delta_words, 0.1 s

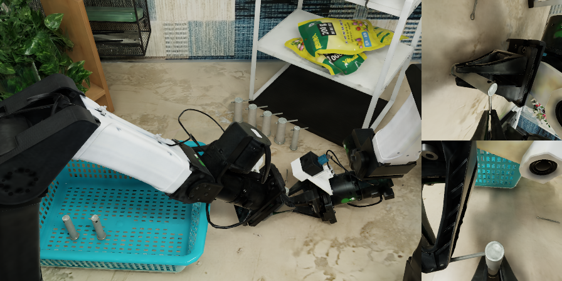R 133 691 492, -94 34 -3, -4 -1 100, 13. L 130 645 453, 74 65 17, 63 -76 14, 5. Camera 713, -1 72 69, 100 2 0

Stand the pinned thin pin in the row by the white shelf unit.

R right 1 down 2 near 1 tipright 1 close 13 L left 3 away 20 tipaway 2 ccw 1 tipleft 1 close 5
